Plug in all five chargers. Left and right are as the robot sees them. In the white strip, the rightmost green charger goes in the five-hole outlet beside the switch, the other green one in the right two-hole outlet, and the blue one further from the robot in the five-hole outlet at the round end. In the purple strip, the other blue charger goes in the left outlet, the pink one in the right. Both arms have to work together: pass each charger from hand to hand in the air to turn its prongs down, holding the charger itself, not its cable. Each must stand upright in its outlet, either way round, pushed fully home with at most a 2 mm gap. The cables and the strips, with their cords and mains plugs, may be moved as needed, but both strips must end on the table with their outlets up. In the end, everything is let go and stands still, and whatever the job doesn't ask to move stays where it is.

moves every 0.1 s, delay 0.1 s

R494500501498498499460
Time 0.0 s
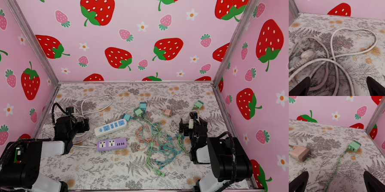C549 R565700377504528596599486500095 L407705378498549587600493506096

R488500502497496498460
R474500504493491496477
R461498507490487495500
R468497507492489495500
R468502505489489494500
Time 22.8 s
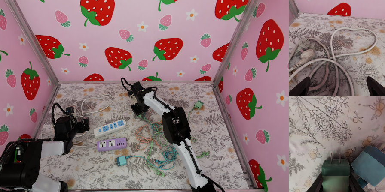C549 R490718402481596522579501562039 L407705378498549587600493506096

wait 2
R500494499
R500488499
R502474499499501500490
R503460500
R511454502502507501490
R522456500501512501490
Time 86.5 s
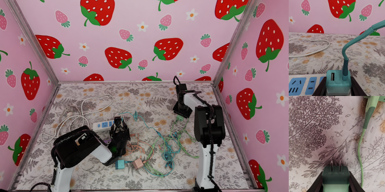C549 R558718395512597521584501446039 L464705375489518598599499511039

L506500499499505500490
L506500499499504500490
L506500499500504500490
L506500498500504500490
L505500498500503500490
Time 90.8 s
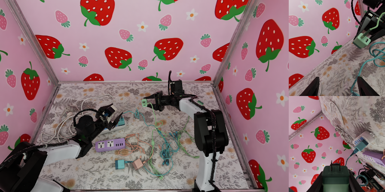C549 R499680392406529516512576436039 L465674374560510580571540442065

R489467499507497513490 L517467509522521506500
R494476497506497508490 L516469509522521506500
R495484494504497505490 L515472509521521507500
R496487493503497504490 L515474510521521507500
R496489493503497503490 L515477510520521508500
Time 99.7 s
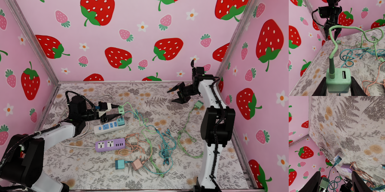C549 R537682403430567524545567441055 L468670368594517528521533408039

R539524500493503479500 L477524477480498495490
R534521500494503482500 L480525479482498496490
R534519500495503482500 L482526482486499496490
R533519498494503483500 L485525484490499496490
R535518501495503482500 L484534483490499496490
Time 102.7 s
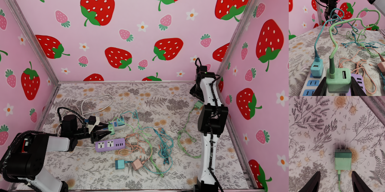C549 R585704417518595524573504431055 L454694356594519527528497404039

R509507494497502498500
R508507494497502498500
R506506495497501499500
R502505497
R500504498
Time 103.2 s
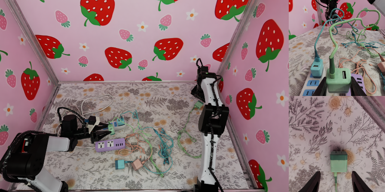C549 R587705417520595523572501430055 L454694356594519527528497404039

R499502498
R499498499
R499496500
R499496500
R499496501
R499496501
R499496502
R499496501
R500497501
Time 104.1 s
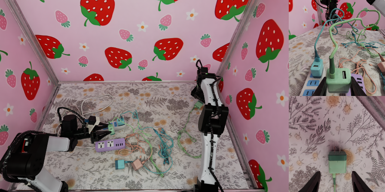C549 R587706416520596521572500430055 L454694356594519527528497404039

hold
hold
R501503501 L498502508501499501490
R503508502 L496504516
R505515503 L493505529501499502490
R507520504 L492503537502499503490
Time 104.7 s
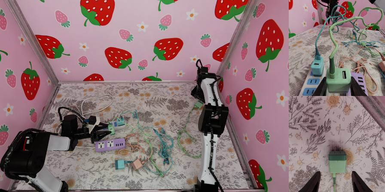C549 R588706416520596521572500430055 L454696358594520528529496404039

R508523504 L493502536502500503490
R507521505 L495503526
R505522505 L498506519
R504524504 L501506515
R503524503 L503504514
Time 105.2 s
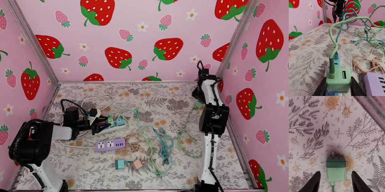C549 R590710417521595522572501430055 L451698370593522529530498405039

R503523503 L503501513501501501490
R503521503 L504499512
R502519502 L504498510
R502518501 L506500507
R502518501 L508502505
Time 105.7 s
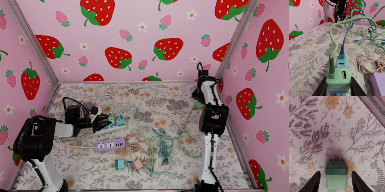C549 R590713418521595522572501430055 L451699374593522529530498405039

R502518501 L510502505
R502518500 L509500505
R501517499 L507497505
R501516499 L504496505
R501514499 L504496505
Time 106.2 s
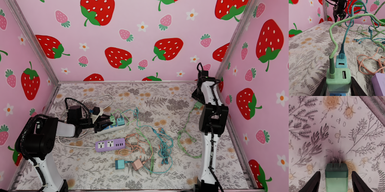C549 R591714418521595522572501430055 L453701374593523529530497405039

R501514500 L504496504
R501512499 L504496504
R500509500 L503496503
R499504500 L502497503
L501499502
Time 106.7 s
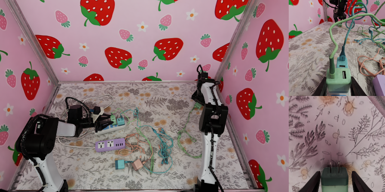C549 R591718418520596521572500430055 L454700375593523529530498405039

R499498501 L500500501
R499498500
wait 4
R499498500
R500498500
R500498500
R500498500
R500497501
R500496501
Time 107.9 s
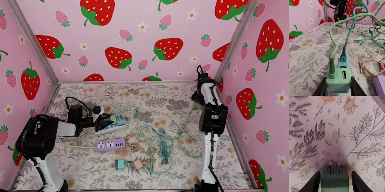C549 R591718418520596520572500430055 L454700375593523529530499405039

R500496501
R500496501
R501496501
R501497501
R500497501
R500497501
R500497501501501500460 L503501498
R501497501501501500460 L505501497
R500497501501501500461 L504502497
R500497501501501500461 L503503498
R500497501501500500461 L502505498
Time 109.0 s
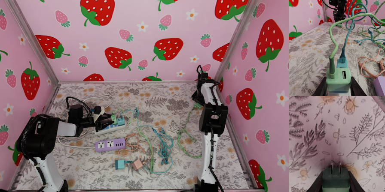C549 R591718418520596520572500430039 L455700375593523528529499404039

R501497501 L501506498
R500497501 L501506498
R500497501 L501506497
R500497501 L501507497
R500497501 L501508497
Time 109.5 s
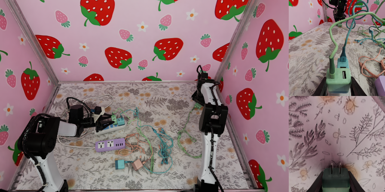C549 R591718418520596520572500430039 L455701376593522529529500404039

R500498501 L501508497
R500498500 L501508496
L501508496
L500509496
R500502499 L500509495
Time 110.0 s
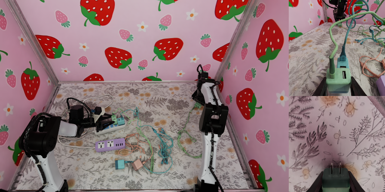C549 R591717418520596522572501430039 L455701376593522529529501404039

R500503499 L500509495497499501490
R499503499 L500509495497498501490
R500503499 L500509495497498501490
R500503499 L500509495497499501490
R500503499 L500509496496499501490
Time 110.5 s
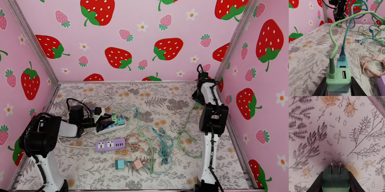C549 R591717418520596522572501430039 L455701376593521529529503404039

R500503499 L500509496495499501490
R500503499 L500509496496499501490
R500500500 L500500500500500500490
hold
hold
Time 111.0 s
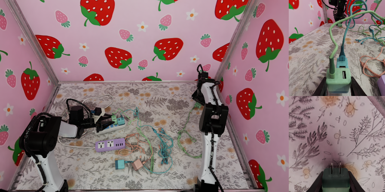C549 R591717418520596522572501430039 L455701376593521530529504405039

hold
hold
hold
R500504499
R500505499
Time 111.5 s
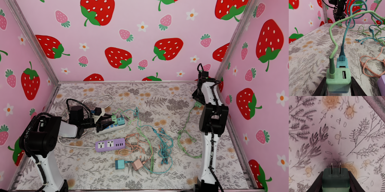C549 R591716419520595523572502430039 L455701376593521530529504405039

R500506499
R500506499
R500506499
R500505499
R500504499
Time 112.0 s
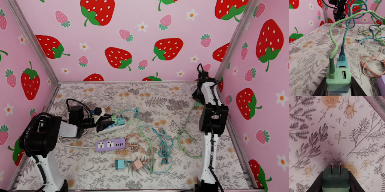C549 R591716419520596522572501430039 L455702376593521529529503404039

R500502499
hold
L499499498498499500490
L499498495496499501490
L498497493495499501490
L498495493496499501490
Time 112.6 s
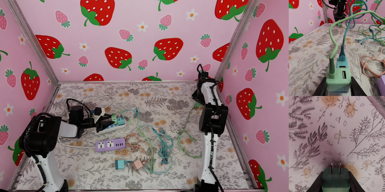C549 R591717419520596521572501430039 L455702376593522530530502405039

L497493495
L500487499503501499490
R500498501 L502489500504501499490
R500498502 L502490501505501499490
R500498502 L502490501505501499490
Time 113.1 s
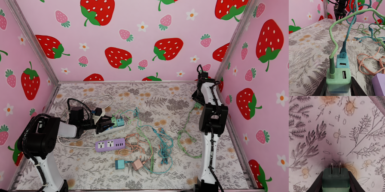C549 R591717418520596521572500430039 L455704374592525529531495405039

R500498502 L502491501506501499490
R500498502 L502492501506501499490
R500498502 L502493501506501499490
R500498502 L502495501505501499490
R500498502 L502496501505501499490
R500498502 L502497501505501499490
R500498501 L502498501505501499490
L502499501505501499490
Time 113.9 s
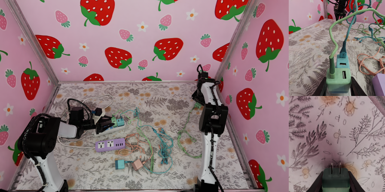C549 R591717418520596521572501430039 L455704374592525529531495405039

L502500501505501499490
L501501500504501499490
L501501500504500500490
hold
hold
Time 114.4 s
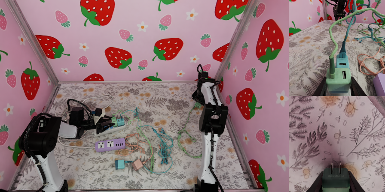C549 R591717419520596521572501430039 L455704374593524529530497405039

hold
hold
L500502500
L500503500
L500504500500500500490
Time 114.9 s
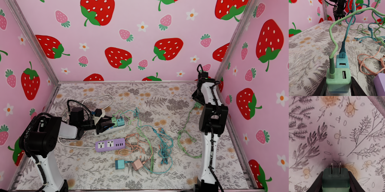C549 R591717419520596522572501430039 L455704374593523529530499405039

L499505500
L499509499497499501490
L498513498496499501490
L498516497494498501490
L498519497492498502490
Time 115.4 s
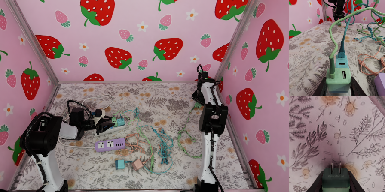C549 R591717418520596521572501430039 L455704374593522529529501404039

L497522496490497503490
L496525495488496503490
L496526495487496503490
L496525494488497503490
L496525494488497503490
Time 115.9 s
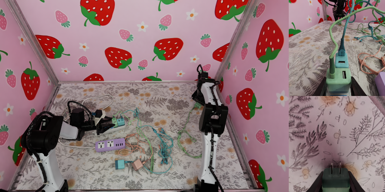C549 R591717418520596521572501430039 L455705374593522529530500405039

L496525494488497503490
L497521495490497503490
L497517496492498502490
L497516496492498502490
L497512497494498502490
L498508498496499502490
L498507498496499501490
L498504499498499501490
L499500500499499501490
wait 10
L499501499499501501490
L499501498499502501490
L499500497499505501490
L499500495499508501490
L498501493498510501490
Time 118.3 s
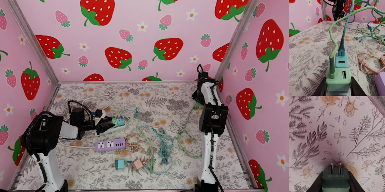C549 R591717418520596521572501430040 L455705374593522528529500404039

L498501491498512500490
L498501488498513500490
L498500487498514499490
L497500486498514499490
L496500486498513498490
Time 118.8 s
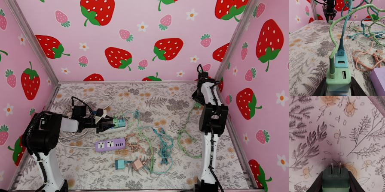C549 R591717418520596521572501430040 L456705373596524514515500401039

L496500486498511498490
L496500487498508498490
L496500490499505499490
L496499493
L495499496
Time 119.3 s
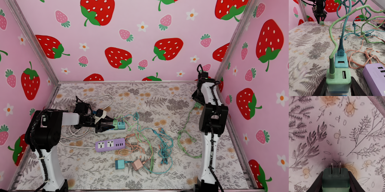C549 R591717418520596521572501430040 L457705370597523502503500400039

L495499499
L495499501
L496499502
L496499503
L497499503
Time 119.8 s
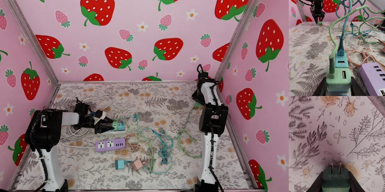C549 R591717418520596521572501430040 L456705369597523501501499400039

L497499503
L498499503
L499499503
L499499503
L500499503
L500499502
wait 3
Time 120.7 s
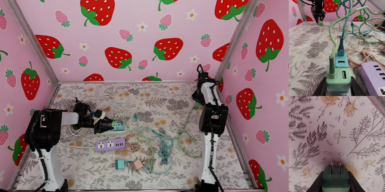C549 R591717418520596521572501430040 L456705369597523501502498400039

hold
hold
hold
hold
R499495499 L500499501501500500527
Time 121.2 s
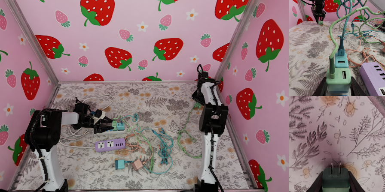C549 R591717418520596521572501430040 L455705369597523502502498400039

R498489498 L500499500501500500527
R492477494501500501490 L496498500501500500525
R488464492501500503490 L494494498
R477460491502499508490 L484486496500502496500
R465464490502498514490 L476480495500502496500
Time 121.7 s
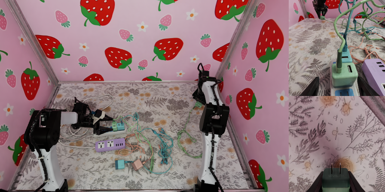C549 R590711416519596521571501430040 L453706371596527504504499400065

R467478493501498513490 L481481492499502496500
R462487492499498516490 L483474486497503495500
R460494490498498519490 L486467483496504495500
R461495490498498519490 L486464486497503494500
R458491490499497520490 L489457487496502494500
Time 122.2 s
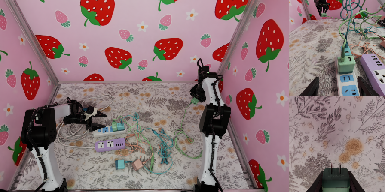C549 R580703414504597523572514432040 L444699372596528504503503400065

R455487491500497521490 L495454485495501494500
R455487492500497521490 L501451487495502495500
R453488492500497522490 L505446489497501495500
R452488491500497523490 L507438492499500495500
R455489491499497522490 L509438492501500495500
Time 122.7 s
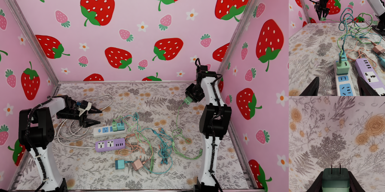C549 R567699411483596523569529434040 L440688371596527502502501400065

R452486492500497524490 L515440495505499495500
R449484492500497526490 L522444497507499495500
R455487493500497522490 L522454497507499495500
R454483495501497523490 L528458499511500494500
R452481495502497524490 L529463502513500494500
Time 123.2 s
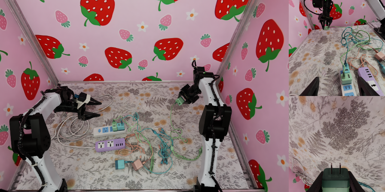C549 R553695406460589521562543435040 L444672372596529506503511401065

R456481495502497522490 L527467503513500494500
R454478495502497523490 L529466505516501494500
R452474496503497524490 L528468506519501494500
R455475495502497523490 L527472505518501495500
R453473494502497524490 L528475505520502496500
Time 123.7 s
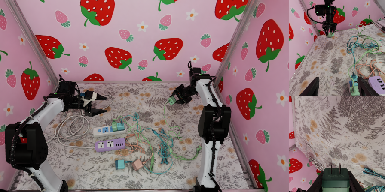C549 R539690403441578520552556436040 L453666375596526512505525403065

R452471494502496525490 L529476505521502497500
R455473494502497524490 L527479503521502497500
R453471494502496525490 L528480502522502497500
R452470493502496526490 L528480502523502497500
R456470495502496524490 L526479501522502497500
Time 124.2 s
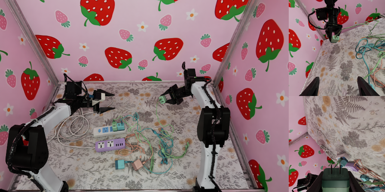C549 R524683399424563519540567437040 L462665379595524518506543410065

R455468494503496525490 L528480501523502498500
R454466495503496525490 L528482501523502498500
R457468494503496524490 L527485500522502498500
R460467496503496523490 L525488500519502498500
R466470498504496521490 L521492500517502499500
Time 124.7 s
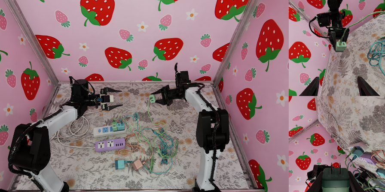C549 R509676395412544517524574437040 L471661382595519524506564423065

R472472499504496519490 L519495500514503499500
R476474499504496516490 L517497498512503499500
R479476499504495514490 L515497497511503499500
R483478498504495511490 L513496495510504499500
R485481497504495510490 L512496494509504500500
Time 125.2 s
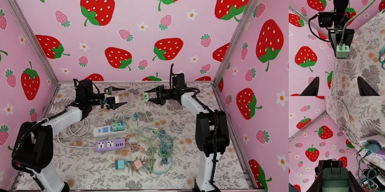C549 R501671395406530518512577437039 L475661384595516528508573432065

R486483496504496509490 L512498493507504500500
R486485495504495509490 L512498493507504500500
R486485495504495509490 L513497493507505499500
R487484496504495508490 L512497493507505499500
R490486496504496506490 L510497493506505499500
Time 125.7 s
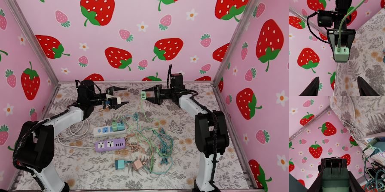C549 R497669394404523517507577437039 L477661385594516529507576436065

R492487496504496505490 L509496492505505499500
R494490496504496504490 L508495492505505499500
R495491496504496504490 L508496492504505499500
R495492496504495503490 L508496491504505499500
R495493496503495503490 L507497492503504499500
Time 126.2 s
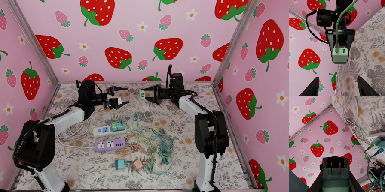C549 R496667394404521517505578438039 L478661385595515529507578438065

R495493497503496503490 L505498493502503500500
R496495498503497502490 L502499495
R498496500 L500500496
L500500497
L500501498
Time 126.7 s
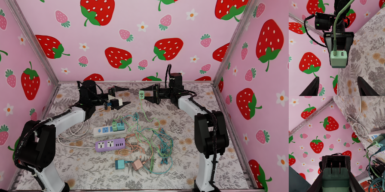C549 R495665393403517514506580440039 L480660384595514527505580440065

R501501502
R501501502
R501501502
R501501502
R501501502
